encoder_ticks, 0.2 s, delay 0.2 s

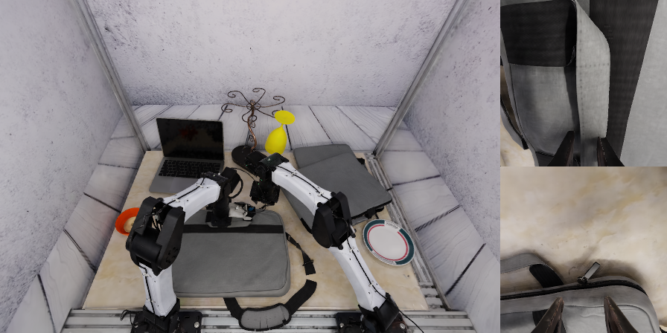R joints 39 144 138 -78 0 51, 402 10 71, 9 7 -99, -21 -97 -8, 37. L joints -25 107 77 -57 2 63, 316 153 64, 3 -4 -100, -100 -3 -3, 18. Camera -128 63 876, 66 0 -75, 0 -100 1
2488,3687,3617,1162,2049,2625,37,1759,3269,2926,1396,2066,2765,18

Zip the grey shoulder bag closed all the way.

2473,3701,3604,1195,2046,2528,37,1767,3262,2923,1382,2076,2718,6
